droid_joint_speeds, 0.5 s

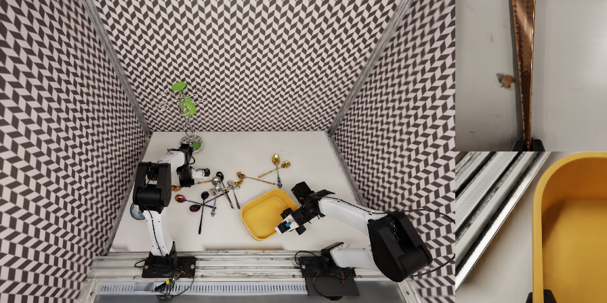R joints 21 76 32 -45 -43 -102, 123 -135 52, -25 63 -73, 86 49 13, 4. L joints -5 115 77 -51 0 71, 362 275 13, 0 0 -100, -97 -25 0, 4. Camera -120 73 871, 63 0 -78, 0 -100 -1

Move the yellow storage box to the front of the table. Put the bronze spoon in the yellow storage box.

[0.00, -0.01, 0.02, -0.06, 0.00, 0.00, 0.73, 0.00, -0.09, 0.11, -0.25, 0.01, 0.02, 1.00]
